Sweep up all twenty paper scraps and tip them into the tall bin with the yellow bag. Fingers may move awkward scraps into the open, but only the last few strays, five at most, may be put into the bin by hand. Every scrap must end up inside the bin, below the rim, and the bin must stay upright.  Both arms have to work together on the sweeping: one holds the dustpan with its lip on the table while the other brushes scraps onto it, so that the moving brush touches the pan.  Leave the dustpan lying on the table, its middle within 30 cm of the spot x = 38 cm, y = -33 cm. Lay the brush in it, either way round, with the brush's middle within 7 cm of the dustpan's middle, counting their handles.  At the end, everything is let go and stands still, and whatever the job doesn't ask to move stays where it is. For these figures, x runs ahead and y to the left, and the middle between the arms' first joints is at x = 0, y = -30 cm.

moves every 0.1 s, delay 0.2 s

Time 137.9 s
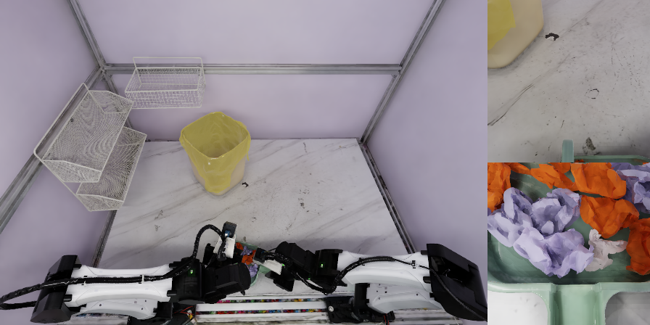C551 R524718310448584518533499594024 L495684325524547585595506470008

L516503492497503495493
L515502492497503495494
L511503493497503496494
L509504494497503496494
L508504494497503496494
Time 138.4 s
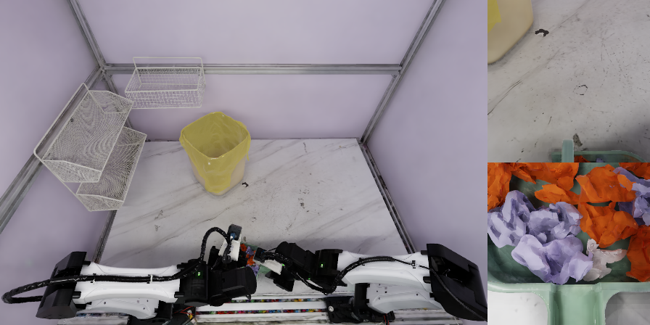C551 R525718310448584518533500594024 L498685323525548584595505469008

L508504494497503496494
L508504494497503496493
L508504494497503496494
L508504494497503496493
L507504495497503497494
L505504496498502498494
L504505497
L503505498
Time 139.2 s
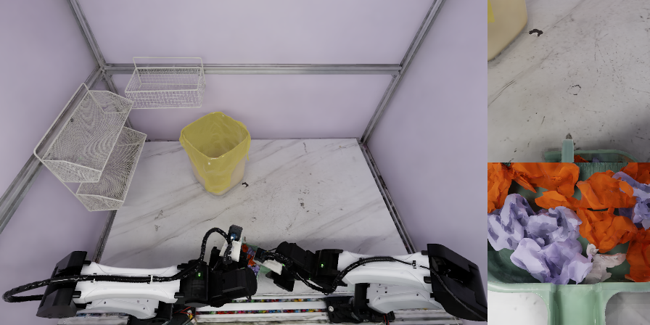C551 R525718310449584518533499594024 L500685323527548584595502468008

L500505499
L500505499
L500505499
L499504499
L499504499
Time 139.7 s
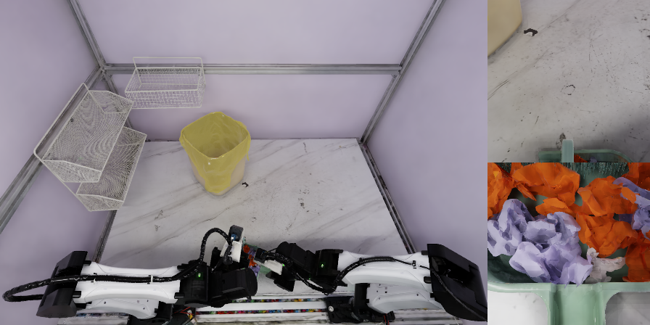C551 R525719310449584518533499594024 L500685322528548583595500467008

L499504499
L499504499
L499504499
L499504499
L499504499
L495493499499501504494
R498499501 L491482499499501506494
R498499501 L481472503499502506494
R498499501 L471462508500503506494
R498499501 L469462511502503505494
R498499500 L466472515505504511494
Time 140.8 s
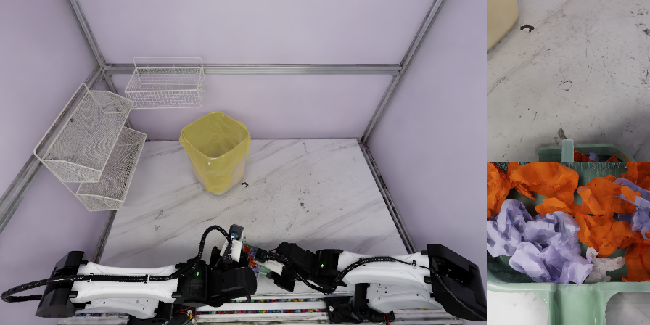C551 R525719310449584518532499595024 L500683322530551581594499465008

R498499500 L466485516507506519494
R498499501 L464495522508507524494
R498499501 L463501527509508527494
L462507529510508529494
L465507529510509529494
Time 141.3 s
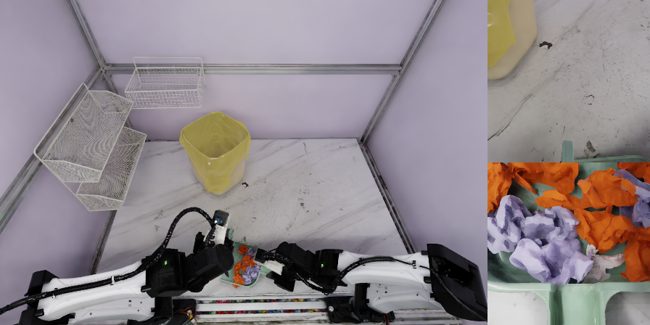C551 R525719310449584518532499595024 L489675328530550581592505462008

R499491501501501503490 L467505528510510528494
R499483501502501506490 L468503528511510528494
R497474503504501510490 L469502527511511527494
R494466505505500515490 L469501527511511527494
R487457509506498518490 L469499527512511527494
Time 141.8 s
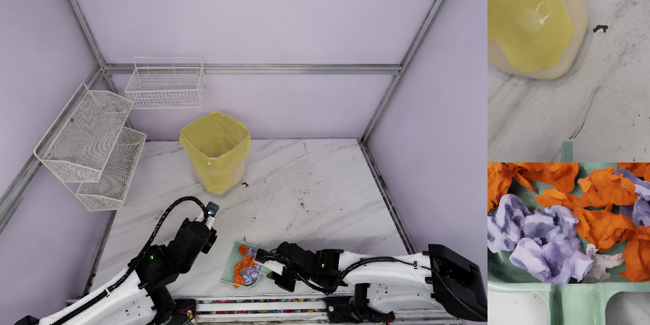C551 R526718309449584518532499595024 L474682340519553583585533460008

R483452512506496518490 L469496526512511526494
R484460511505497515490 L481491518511510520494
R479454515505497515490 L484489516511509518494
R474445519505496517490 L484488516511508518494
R470436525506497519490 L476491519511505518494
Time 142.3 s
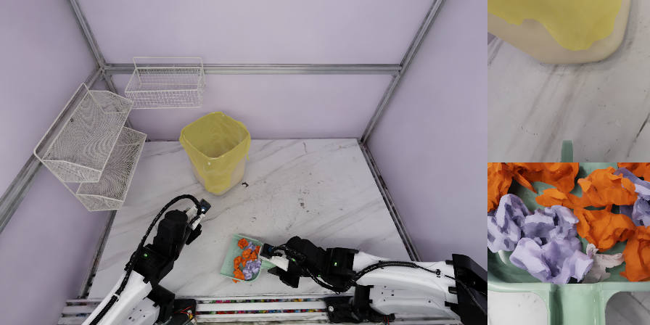C551 R526710311440578520530499595024 L461687349511552585571556457008

R469434527507497519490 L471492520511504519494
R471438526506496517490 L472492520511505519494
R472440527506497516490 L472492520510505520494
R477450520505497514490 L481488515510505516494
R477450521505498514490 L480489513509503515493
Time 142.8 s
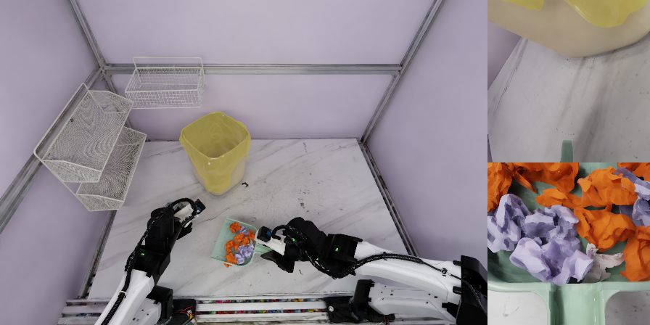C551 R519696319431569521529500596024 L451690355506548588558570458008

R477448523505498514490 L476492512508501516494
R475441530506500515490 L467495513507498517494
R479446524506500515490 L475493511506498514494
R479447524507500514490 L483493508505499511494
R479447526506500514490 L489494505504500509493
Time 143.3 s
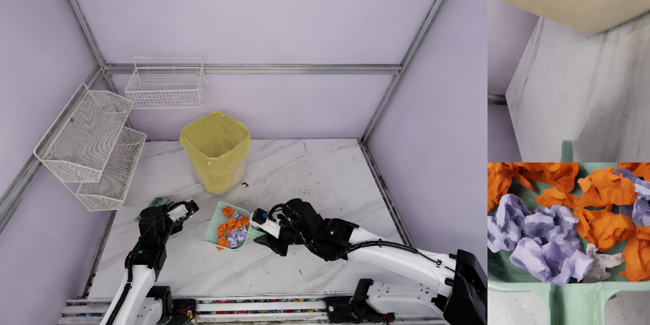C551 R513685328426564521529502596024 L442693358500546589547579460008

R478444530507501514490 L489493503503499508494
R478440533507501515490 L490493503503499507494
R478440533507502514490 L491491503503499506494
R481447527507501513490 L492490502503499505494
R482448527507502512490 L492489502503498505494
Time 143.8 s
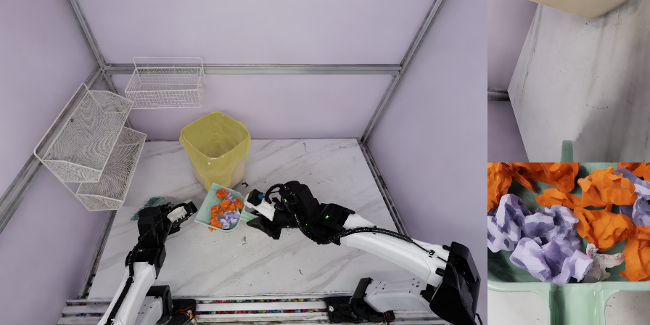C551 R508675337422558524531502595024 L440696359498546589542581459008

R483447529506503512490 L493489502503498504494
R484450527506503512490 L493489502503498504494
R484448529506503512490 L493489502503498504494
R484447531506504512490 L494490502503498503494
R485450527505504512490 L496491502503499502493
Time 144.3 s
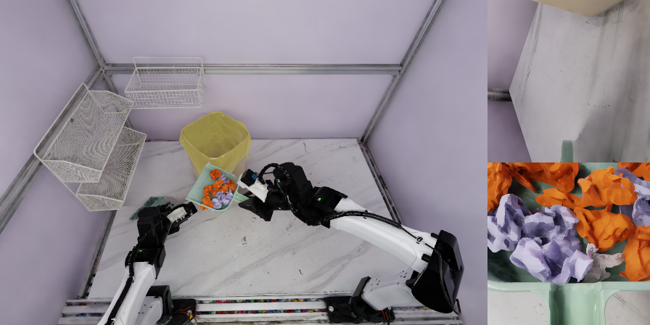C551 R502666347421554528534501594024 L440696359498546589540582459008

R486449530505505512490 L498492503
R487449532505506511490 L499493502
R488451530505506510490 L500494502
R488451533505507510490 L500495502
R488451535505508509490 L500496502
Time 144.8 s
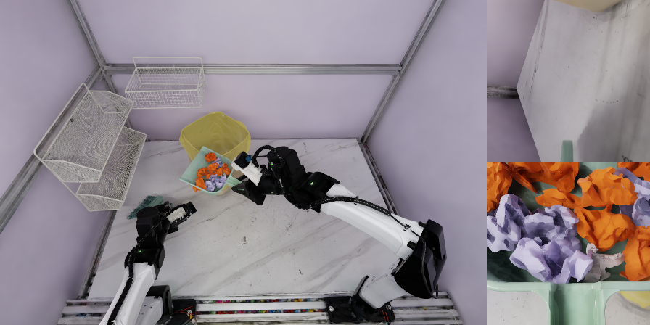C551 R497658357420551532538502593024 L438695359496545589539583460008

R490455532505508508490 L500497501
R491455535505509508490
R492455537504510507490
R493458532505508507490
R493460533505509507490
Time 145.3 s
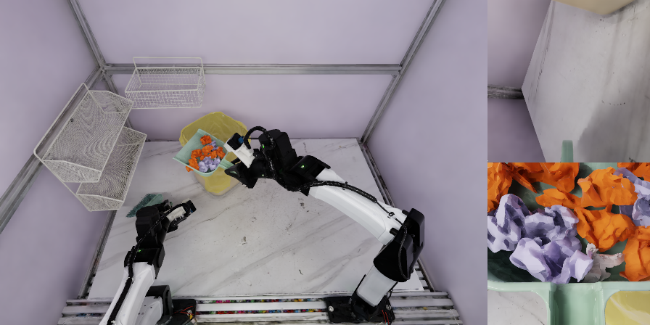C551 R491651367421549537543502590024 L438693360496543590539584462008

R494463532504509506490
R494462529505508507490
R495464527505508507490
R497466523505507507490
R495464524505507508490
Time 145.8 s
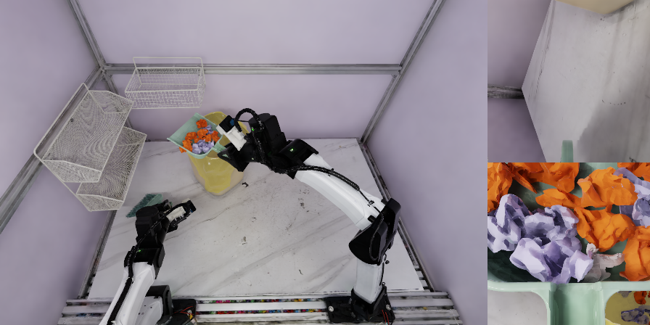C551 R487647378424549542549502587024 L438693360495543590539584462008

R496465521506506508490
R497467518506506508490
R498468516506505508490
R497467515506504509490
R496467514507504509490
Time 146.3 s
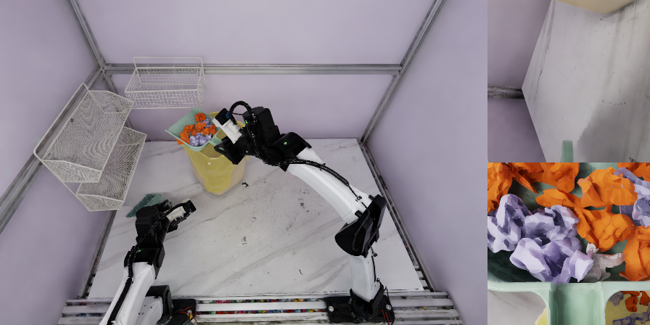C551 R484645383426549545553501585024 L438693360495543590539584462008

R496467513507504509490
R497467513507504509490
R498466511507504509490
R500466508507503509490
R501466507507503509490
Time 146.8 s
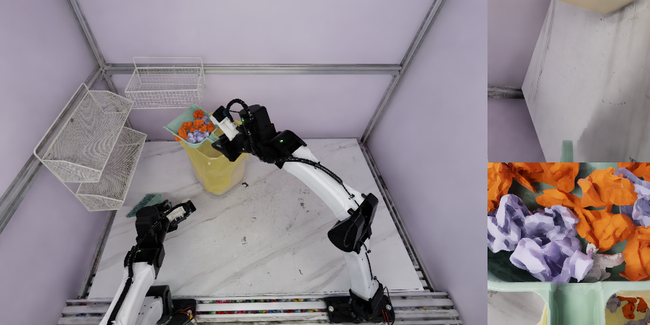C551 R481645386426549547554501584024 L438693360495543590539584462008

R501466506506503509490
R501466506506503509490
R501466506507503509490
R501469506506502508490
R501475505506502507490
R501479503505501505490
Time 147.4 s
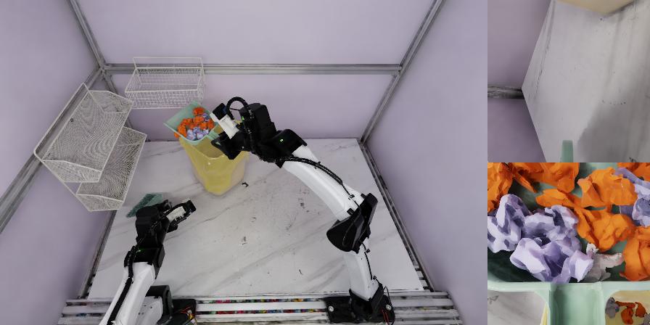C551 R481643387426546548555502583024 L438693360495543590539584462008

R501486502503501503490
R502491500
R502493499
R501498499
hold
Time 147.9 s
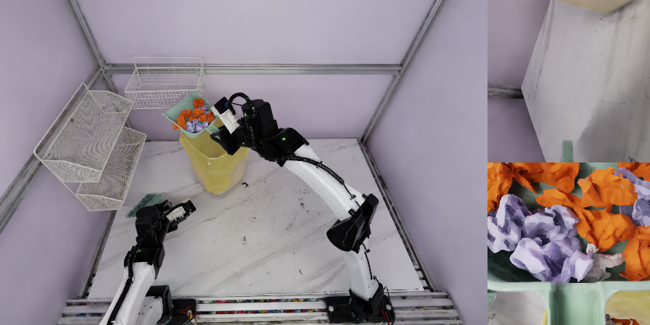C551 R481638389424540551556501583024 L438693360495544590539584461008

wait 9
R501500499482508512490
R501500499464518525490
R501500499449525535490
R501499499441529541490
R501499499441530542490
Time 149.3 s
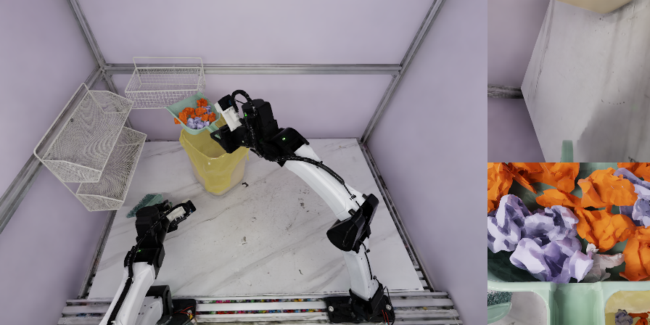C551 R481637389424540551561515578024 L438693360495544590539584461008

R500499499442529541490
R500499499443528540490
R500500499444528539490
R500500499445527539490
R500500499445527538490
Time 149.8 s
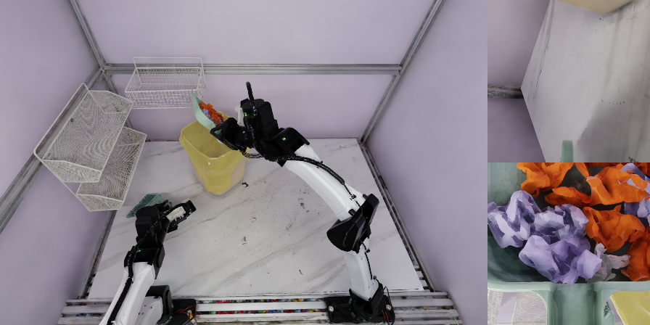C551 R481637389424540552556581520024 L438693360495544590539584461008

R500500499452524534490
R500500499458521529490
R500500499472514520490
R500500499483508512490
R500500499492504506490
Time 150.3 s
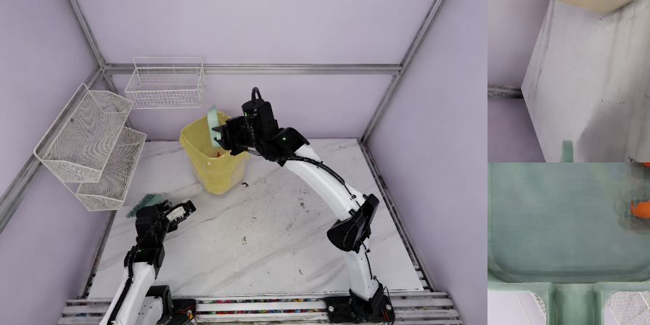C551 R482637389425540552510585449024 L438693360495544590539584461008

R500501499496501503490
hold
hold
R499503500
R499504500
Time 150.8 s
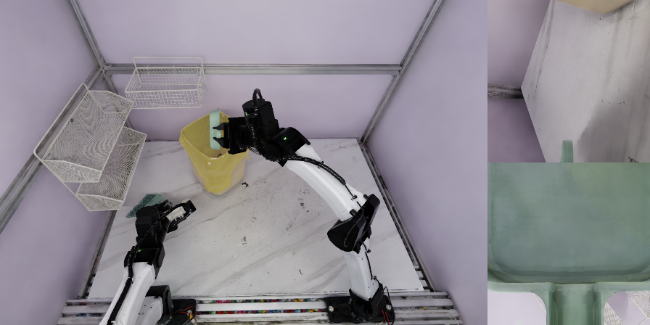C551 R482636389424539552500580440024 L438693360495544590539584461008

R499505501
R499505501
R500503501
R500502501
R500502501
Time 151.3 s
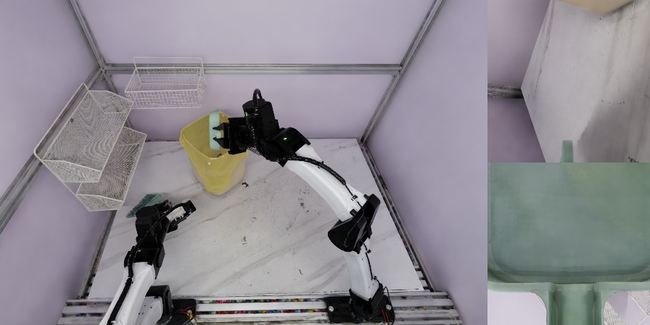C551 R482637389424539552500579439024 L438693360495544590539584461008

hold
hold
hold
hold
hold
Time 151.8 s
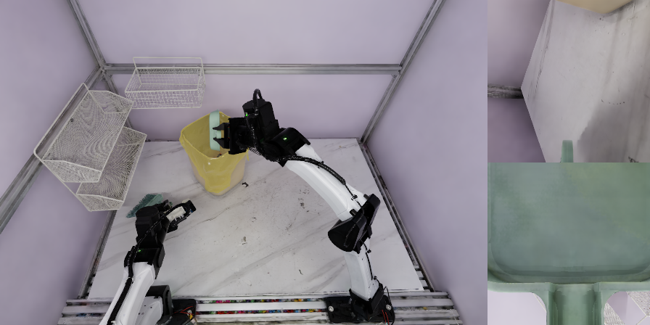C551 R482637389424539552500579439024 L438693360495544590539584461008

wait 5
R500501500518491487490
R500501500536482474490
R500501500551475464490
R500501500558471459490
R500501500559471459490
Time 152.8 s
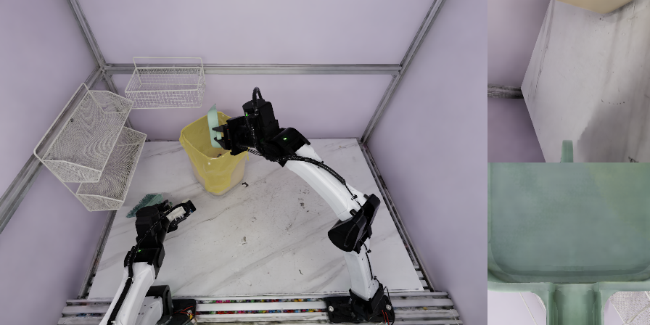C551 R482637389424539552516588456024 L438693360495544590539584461008

R500501500558471459490
R500501500557472460490
R500500500556472461490
R500500500550476465490
R500500500544479470490
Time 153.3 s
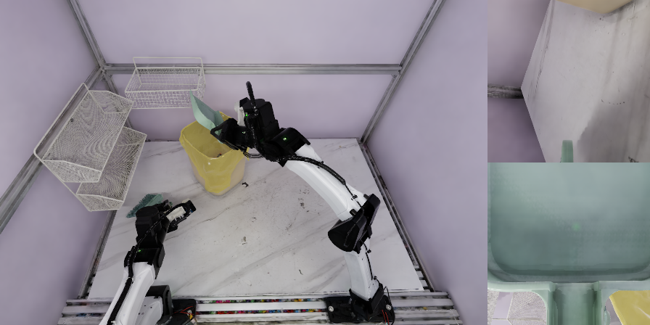C551 R482637389424539551559574531024 L438693360495544590539584461008

R505496496530486480490
R510491492520493489490
R516486486513498496490
R520479482511501502490
R522479480510503505490
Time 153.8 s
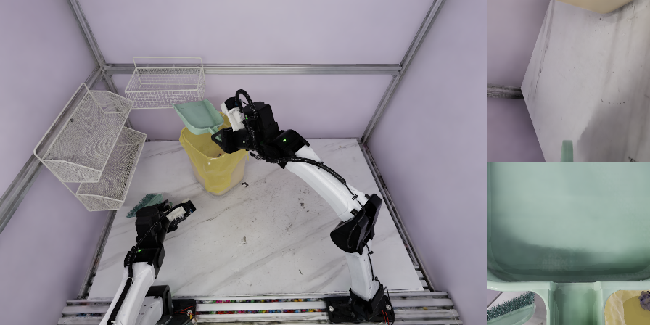C551 R483640387424542550564534568024 L438693360495544590539584461008

R521484479509503506490
R520491479507504505490
R518497478507504504490
R520502477506504504490
R520505474506504503490
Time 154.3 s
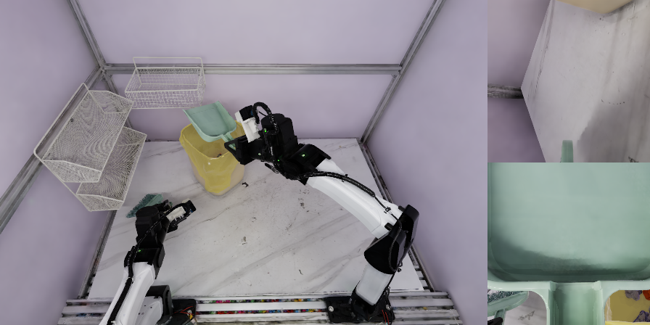C551 R494639378425537555566529570024 L438693360495544590539584461008

R520507473506504503490
R520509473506504502490
R514505481505503502490
R514509483504503501490
R514514483503503500490
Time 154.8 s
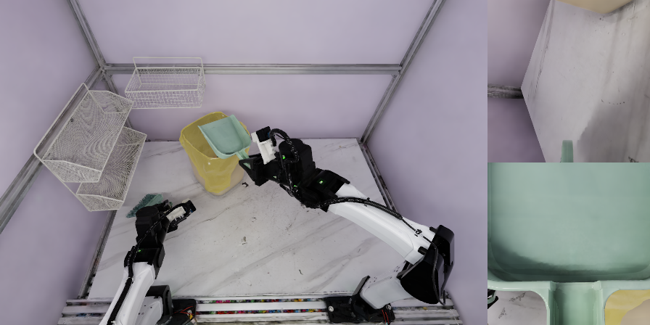C551 R503645368427535559568525569024 L438693360495544590539584461008

R515519481502503499490
R515521480501502497490
R515522481501502496490
R513522484501501496490
R513527484500501495490
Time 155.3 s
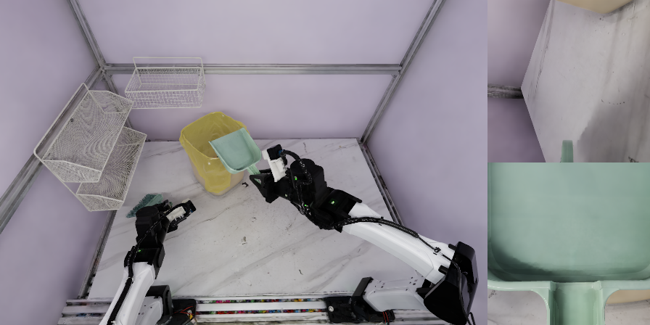C551 R511653360430535561570522568024 L438693360495544590539584461008

R513530484499500494490
R510525487499500495490
R509528488499499494490
R510532489498499492490
R508531490498499492490
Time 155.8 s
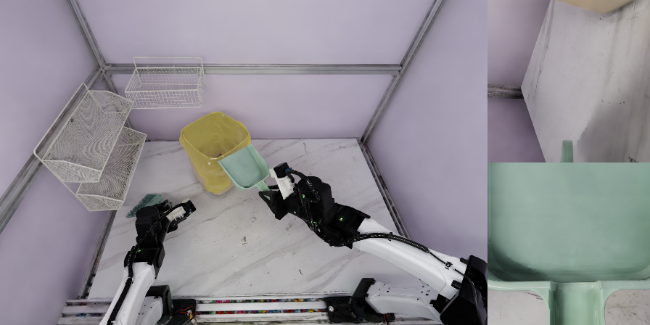C551 R519664353432541561571516568024 L438693360495544590539584461008

R508535491497497491490
R508538492496496489490
R507537492496496490490
R506540495495495489490
R506545497493494488490
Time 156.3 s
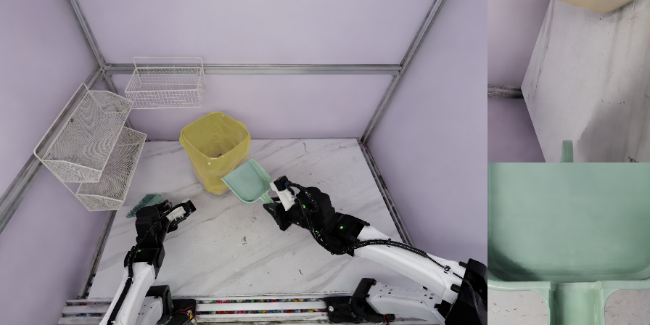C551 R523676349435549558570510571024 L438693360495544590539584461008

R504546498493494488490
R501552500492492486490
R499553501492491486490
R498548503493492488490
R497548504494492488490
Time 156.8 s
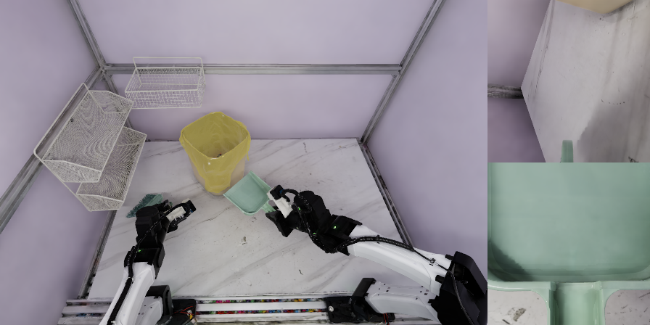C551 R526689349439559552567504574024 L438693360495544590539584461008

R496545504494492490490
R496542504494493490490
R497531503495495493490
R495524502496496495490
R494519503496497497490
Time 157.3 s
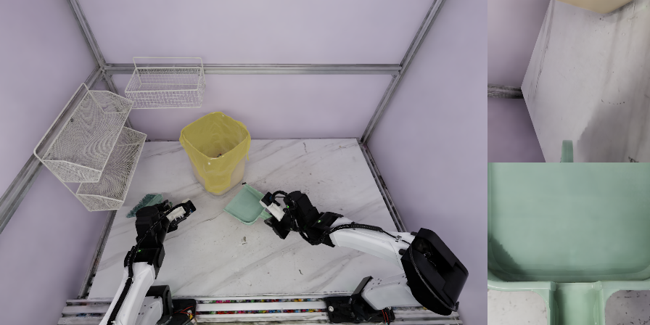C551 R526707351445572542560498580024 L438693360495544590539584461008

R495520504496498497490
R495518503496499497490
R495513503496499498490
R496511502496500499490
R496511501496500499490
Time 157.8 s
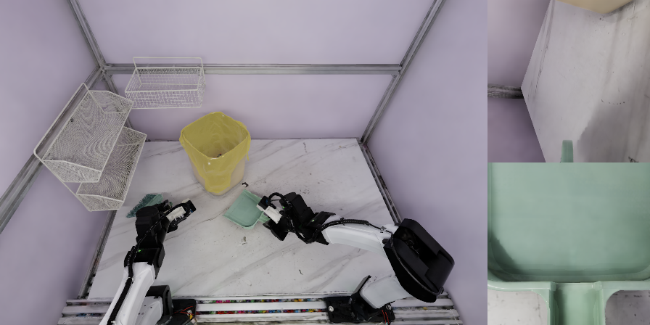C551 R525714352447576539557497582024 L438693360495544590539584461008

R497512500496500499490
R498514499496500499490
R499514499496500499490
R499513498495501498490
R500514497495501498490
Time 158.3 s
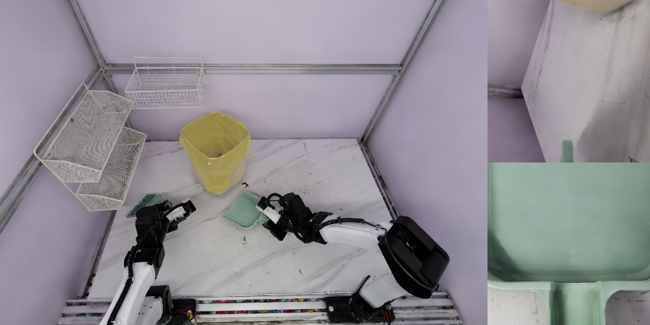C551 R525715352447576539556497583024 L438693360495544590539584461008

R501513496495501498490
R501513496495501498490
R501513496495501498490
R501513495495501498490
R501511495495501498490
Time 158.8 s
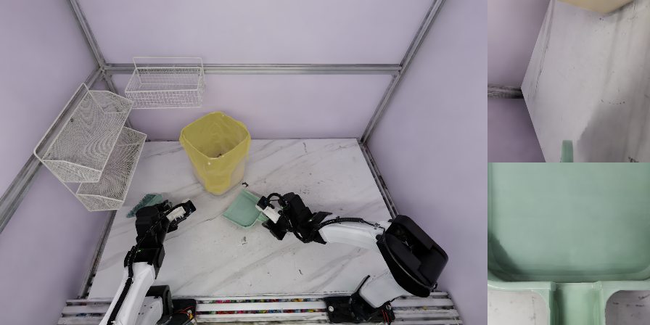C551 R524716353447575539556497583024 L438693360495544590539584461008

R501506496496501499490
R500504497497501499490
R500502497
R500502498
hold
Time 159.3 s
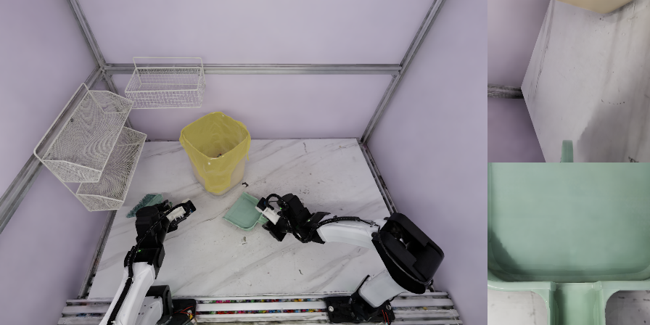C551 R525719352448577537557498582024 L438693360495544590539584461008

R499498500
R498498501
R498497501
R498497502
R498497502
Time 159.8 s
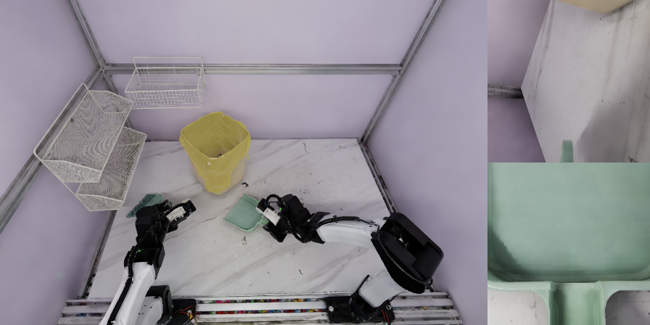C551 R526720352450579536557499582024 L438693360495544590539584461008

R498497502
R499498501
hold
hold
hold
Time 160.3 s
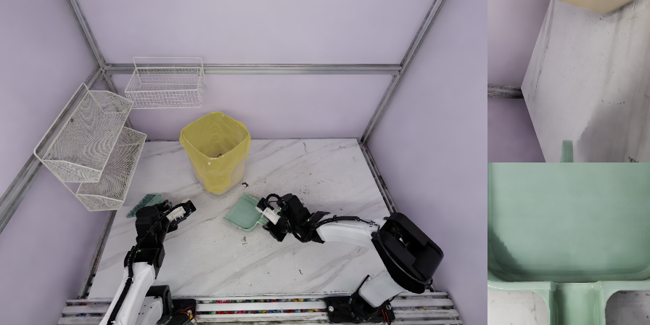C551 R525719352449578536557499582024 L438693360495544590539584461008

R499502501
R498505502502499501490
R499507501501499500490 L503500498500496500494
R500509500 L506500496501493500494
R501507499 L516501493502492499493
R501506499 L521504491501491499494
R502506498500499500521 L524509489500491499494
R503506497500500500521 L523513487500490499494
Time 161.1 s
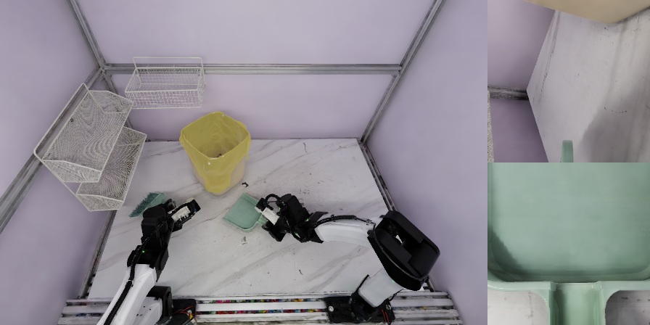C551 R525720353449578536557499582024 L443691360494540591540585465008

R504505495499499499520 L524515487500490499494
R507505493 L524516487500489500494
R516496485497499497500 L523512488501489500493
R524486477496498496500 L521508490503489499493
R528480473495498495500 L517503493505490498494
